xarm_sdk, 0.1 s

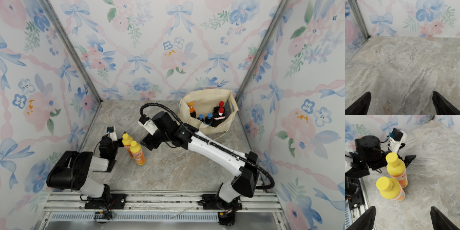R 234 80 276, 30 71 -64, 88 -47 -11, 74. L 362 311 93, 95 10 -29, 10 -99 -2, 92. Camera -126 -41 889, 63 0 -78, 0 -100 1
right.set_servo_cartesian([234.3, 80.4, 276.0, -170.2, -49.4, 54.4])
right.set_gripper_position(682)
left.set_servo_cartesian([362.3, 310.9, 93.4, -176.4, -73.4, 2.2])
left.set_gripper_position(850)

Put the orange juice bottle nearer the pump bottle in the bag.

right.set_servo_cartesian([233.3, 98.5, 272.5, -172.5, -50.8, 56.1])
right.set_gripper_position(691)
left.set_servo_cartesian([362.4, 310.8, 93.6, -176.4, -73.4, 2.2])
